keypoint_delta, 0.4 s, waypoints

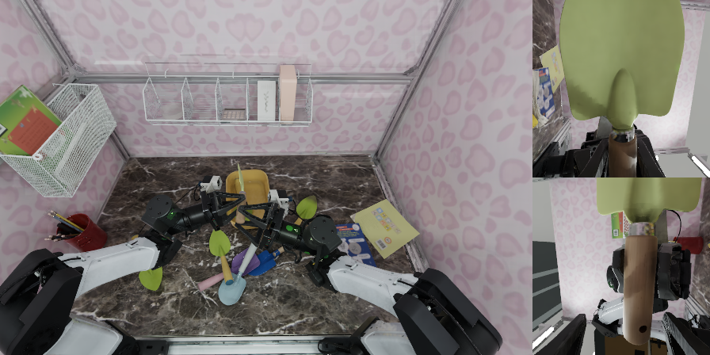R -59 511 296, -94 -19 28, -20 98 -1, 71. L -66 523 351, 95 -13 28, -13 -99 1, 23. Camera 803, 0 77 64, 100 0 0

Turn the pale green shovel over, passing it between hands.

R497508502489564509514447509 L500501501504522499498477500
